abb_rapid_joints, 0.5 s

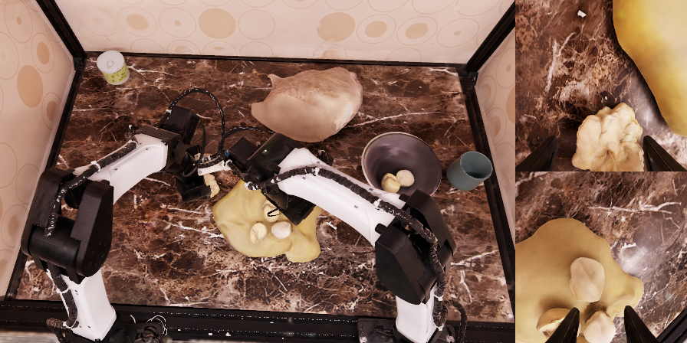R joints 52 115 95 -80 16 96, 264 -85 106, 7 -32 -95, -74 -65 17, 44. L joints -21 115 75 -41 13 56, 361 137 24, 8 -26 -96, -97 -23 -2, 80. Camera -2 8 866, 42 -1 -91, -1 -100 0
T_ROB_R: MoveAbsJ [52.4,115.4,94.9,-80.4,16.0,95.9], vmax, fine, tool0;
T_ROB_R: g_MoveTo 44.1;
T_ROB_L: MoveAbsJ [-21.2,115.1,74.8,-40.6,12.7,56.4], vmax, fine, tool0;
T_ROB_L: g_MoveTo 80.3;

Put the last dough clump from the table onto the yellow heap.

T_ROB_R: MoveAbsJ [41.1,109.9,91.1,-80.9,15.0,95.7], vmax, fine, tool0;
T_ROB_R: g_MoveTo 44.4;
T_ROB_L: MoveAbsJ [-21.6,115.1,73.5,-39.9,13.4,56.4], vmax, fine, tool0;
T_ROB_L: g_MoveTo 60.8;
